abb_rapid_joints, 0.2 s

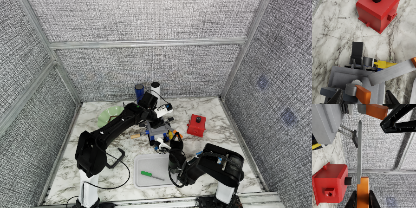R joints 55 103 24 76 67 -88, 314 -129 155, 98 -21 0, 0 0 100, 14. L joints -37 115 104 -42 15 32, 393 -48 192, 30 -55 -78, -94 -32 -14, 52. Camera -124 6 885, 68 -3 -73, -5 -100 -1
T_ROB_R: MoveAbsJ [55.0,102.9,23.9,76.4,67.1,-87.7], vmax, fine, tool0;
T_ROB_R: g_MoveTo 13.8;
T_ROB_L: MoveAbsJ [-36.9,115.4,104.4,-42.4,15.2,31.6], vmax, fine, tool0;
T_ROB_L: g_MoveTo 52.0;

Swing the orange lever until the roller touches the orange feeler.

T_ROB_R: MoveAbsJ [54.7,103.7,24.9,75.5,66.1,-87.2], vmax, fine, tool0;
T_ROB_R: g_MoveTo 0.0;
T_ROB_L: MoveAbsJ [-37.0,116.0,104.2,-41.5,13.3,31.6], vmax, fine, tool0;
T_ROB_L: g_MoveTo 52.2;
